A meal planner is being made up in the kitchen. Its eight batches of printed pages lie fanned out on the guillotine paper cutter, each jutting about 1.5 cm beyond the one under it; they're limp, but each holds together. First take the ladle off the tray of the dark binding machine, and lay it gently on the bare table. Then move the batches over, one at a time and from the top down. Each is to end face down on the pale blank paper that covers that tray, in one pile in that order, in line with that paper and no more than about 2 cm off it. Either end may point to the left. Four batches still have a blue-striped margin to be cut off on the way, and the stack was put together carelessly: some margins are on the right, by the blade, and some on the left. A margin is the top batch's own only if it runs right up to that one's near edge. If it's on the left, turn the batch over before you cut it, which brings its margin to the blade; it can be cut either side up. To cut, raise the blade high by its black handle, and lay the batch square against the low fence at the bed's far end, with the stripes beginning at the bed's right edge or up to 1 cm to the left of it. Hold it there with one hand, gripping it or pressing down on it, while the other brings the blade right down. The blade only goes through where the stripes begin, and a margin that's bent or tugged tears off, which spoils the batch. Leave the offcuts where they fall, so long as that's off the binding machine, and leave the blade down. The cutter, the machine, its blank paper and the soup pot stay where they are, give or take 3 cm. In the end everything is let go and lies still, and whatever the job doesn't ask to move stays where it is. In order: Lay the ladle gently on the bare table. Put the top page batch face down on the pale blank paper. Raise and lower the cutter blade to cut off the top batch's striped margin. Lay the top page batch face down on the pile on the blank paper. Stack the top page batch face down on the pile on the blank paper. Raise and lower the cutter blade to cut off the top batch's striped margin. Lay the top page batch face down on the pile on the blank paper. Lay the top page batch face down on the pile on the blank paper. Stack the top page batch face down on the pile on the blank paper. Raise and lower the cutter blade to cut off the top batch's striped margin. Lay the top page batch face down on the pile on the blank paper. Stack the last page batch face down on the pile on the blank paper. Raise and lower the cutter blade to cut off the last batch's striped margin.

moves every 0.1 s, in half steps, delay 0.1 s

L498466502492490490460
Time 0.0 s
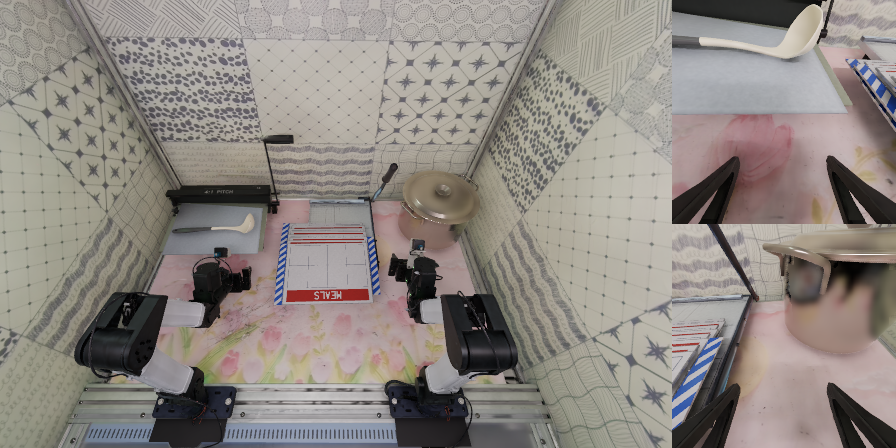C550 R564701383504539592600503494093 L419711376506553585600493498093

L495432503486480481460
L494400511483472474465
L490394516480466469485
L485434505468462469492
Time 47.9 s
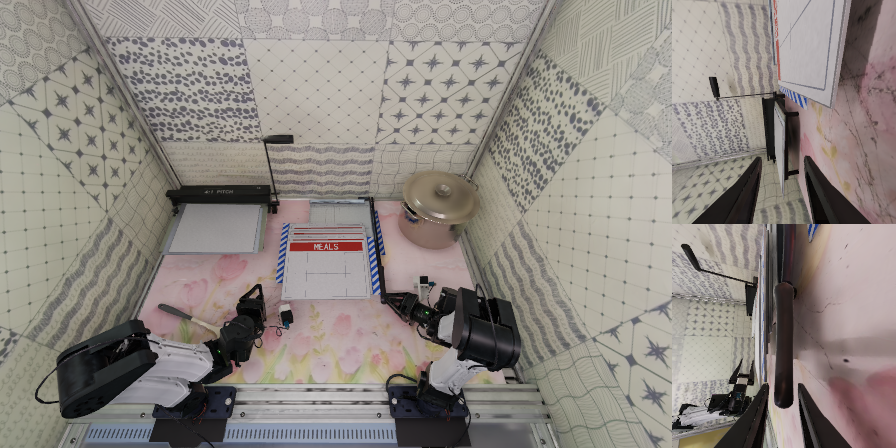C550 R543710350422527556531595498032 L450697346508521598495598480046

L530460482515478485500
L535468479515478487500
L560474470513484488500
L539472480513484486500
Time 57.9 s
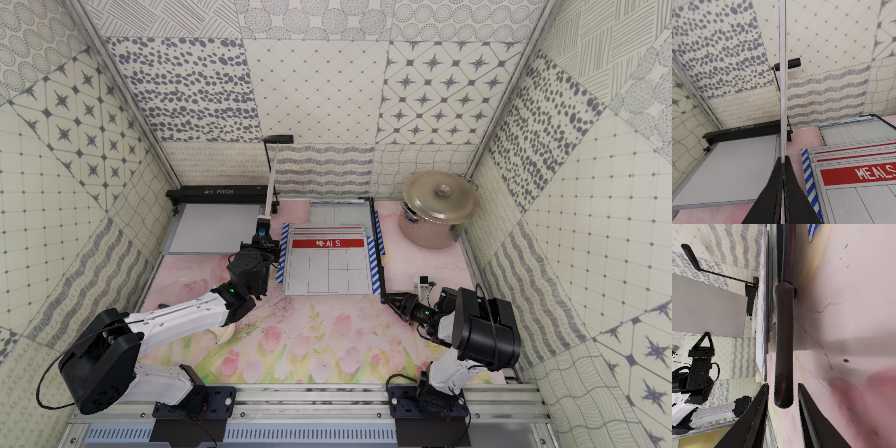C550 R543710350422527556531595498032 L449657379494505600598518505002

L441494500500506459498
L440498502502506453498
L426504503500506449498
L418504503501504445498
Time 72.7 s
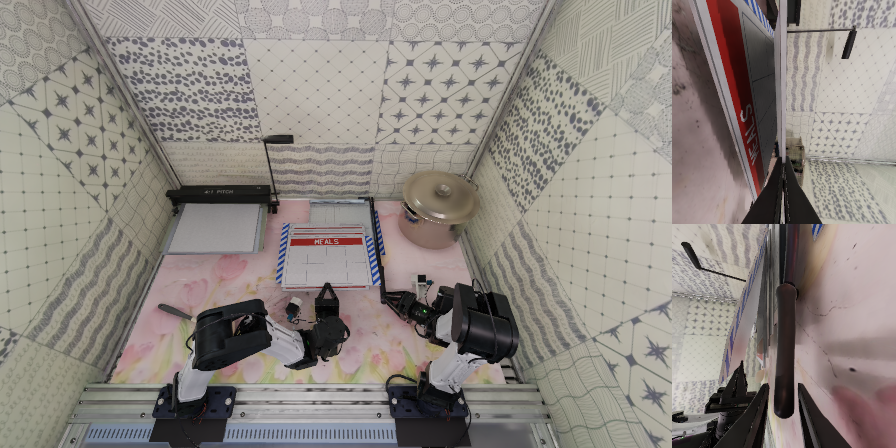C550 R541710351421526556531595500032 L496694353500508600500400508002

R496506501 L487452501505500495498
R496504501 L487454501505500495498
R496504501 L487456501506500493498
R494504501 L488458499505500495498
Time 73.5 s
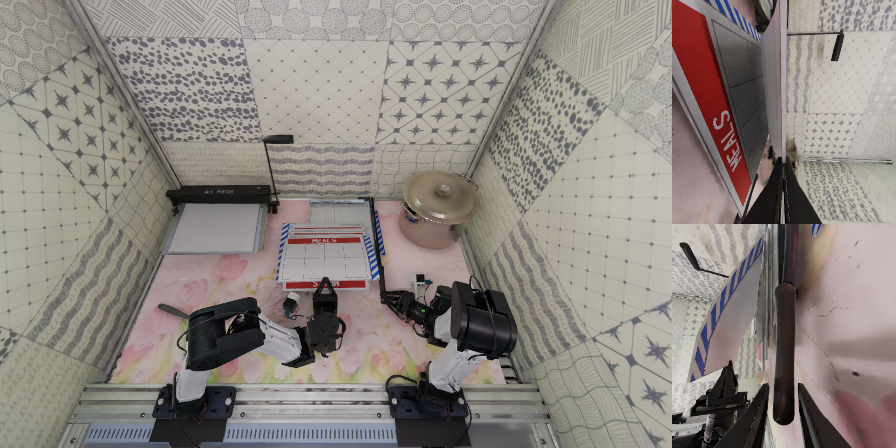C550 R540711352422526556531595499032 L495689354499506600500400506002

R500502500498500500486 L493474496502500492498
R500502500498500500492 L493474496501500494498
L495478497501500494498
L496490499
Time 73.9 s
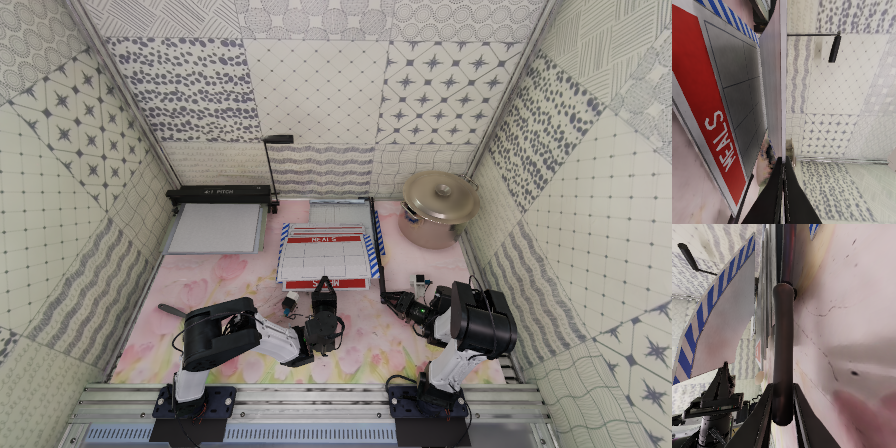C550 R540711352422527556531595498022 L494685354499504600497400504002

hold
R500500500500500500506 L498506500
hold
hold
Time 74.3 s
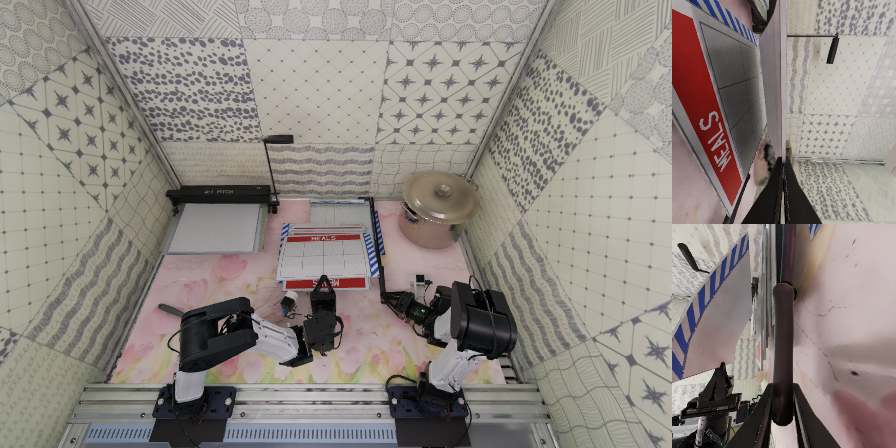C550 R540711352422527556531595498022 L494685354499505600497400504002

hold
hold
hold
hold
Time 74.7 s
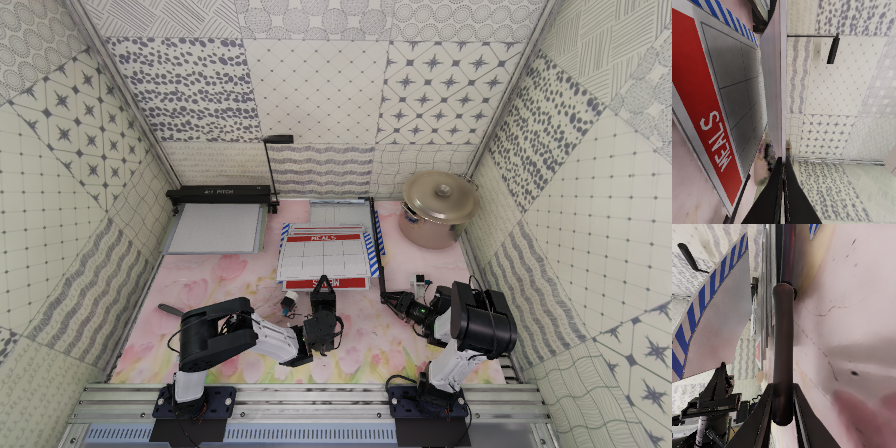C550 R540711352422527556531595498022 L494686354499505600497400505002

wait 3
R500490500498500502500 L501500504
R500482500494500501500 L500500510
R500466500491500502500 L501500515
R502454502491498504500 L503500517
R501442504488498508500 L506500520500504500498
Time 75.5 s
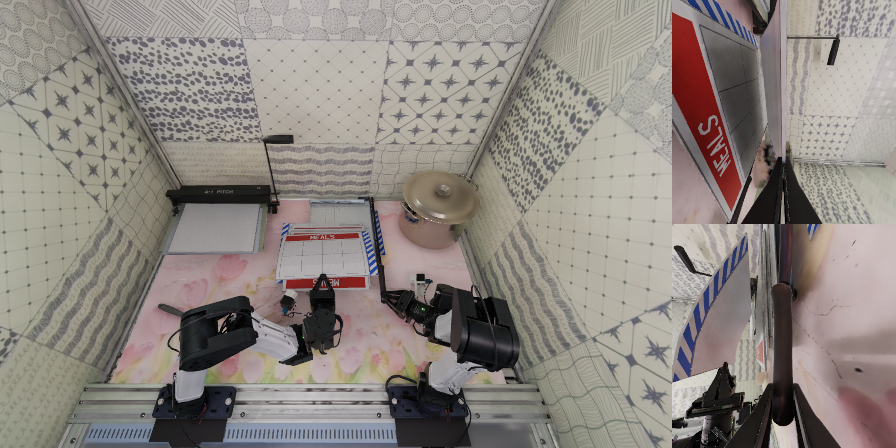C550 R540708352423530556532595493022 L493686356498505600497400505002

R501432504486498509500 L510500520
R500418508481498512500 L512498523
R499408512479498514500 L514498523
R499400516476500517500 L515498524
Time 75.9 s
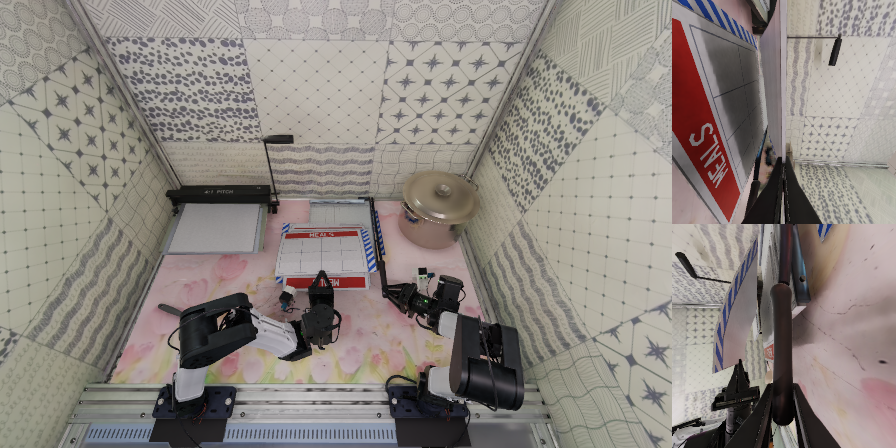C550 R540699353422533553530594485022 L492686359499505600498400505002

R500394520475500519500 L515500524
R500408520480502516500 L514504519
R501406525480502518500 L514508519
R500402529480504518500 L514510519
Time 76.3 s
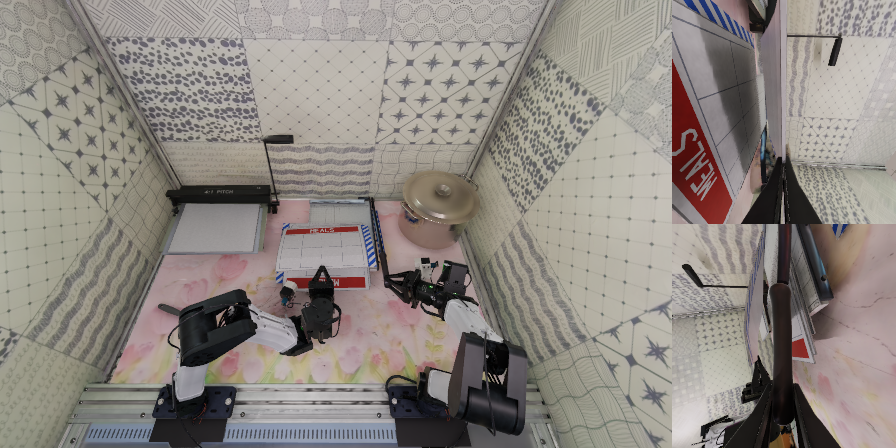C550 R540688355420535549525593474022 L493685362499505600496400505002

R500398531479506520500 L514508519
R500394537477508520500 L514508519
R500394541477508520500 L514508521
R501392545475508519500 L516508522
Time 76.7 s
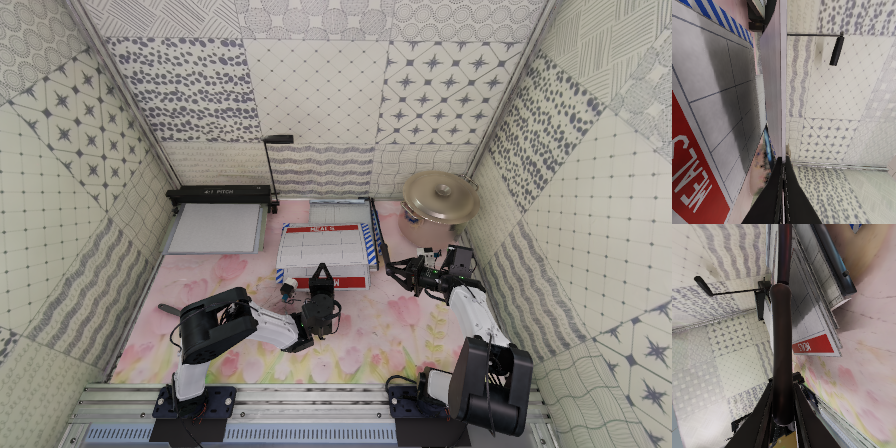C550 R540675359419535547518591462022 L493685364499505600496400505002

R500396549475508521500 L516508522
R500400551477508522500 L518508522
R499404553477508520500 L518508522
R500406557477510520500 L522510523
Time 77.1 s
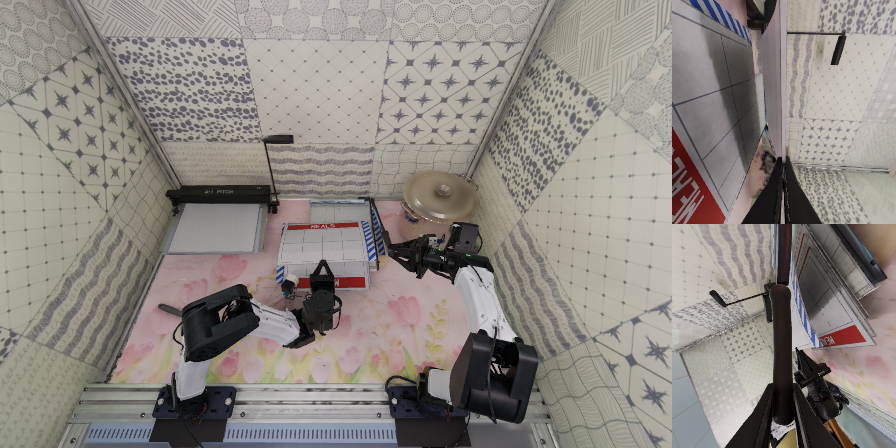C550 R540662366418535546509586450022 L493685367499505600496400505002

R499406561477510520500 L526510524
R499410561477512520500 L530512525
R499412565477512520500 L532512525
R500414567478514518500 L533514527498504502498
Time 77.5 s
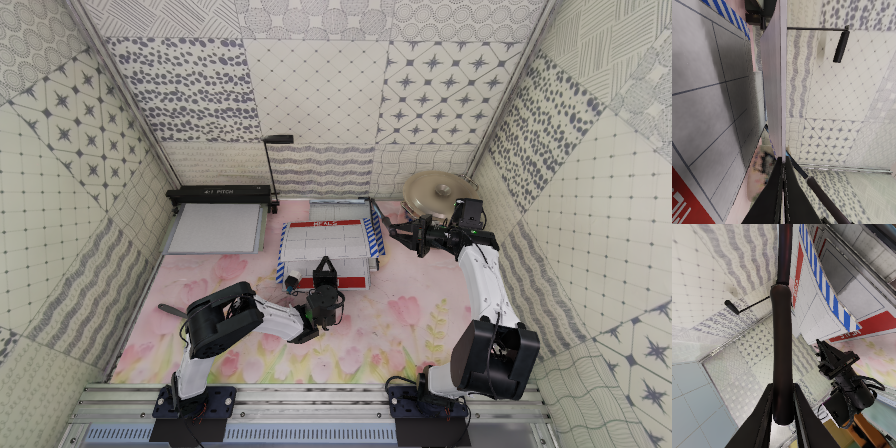C550 R540649374418534545499579439022 L496685371499505600496400505002

R500418569478514518500 L533514527
R499420573476514517500 L530516531495502503498
R500424576476516517500 L528520530493502503498
R500426576476516515500 L526522530493502503498
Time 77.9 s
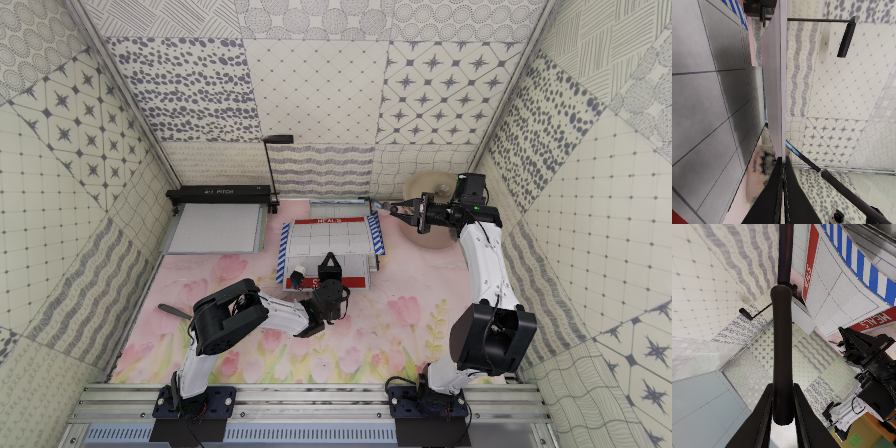C550 R540638384418534546490570429022 L499685375500506600496400506002

R500432578476516515500 L525530536491502502498
R500434580476518515500 L526538540487502501498
R501450564483514513500 L523536536487502501498
R502458560483514511500 L519538537487502501498
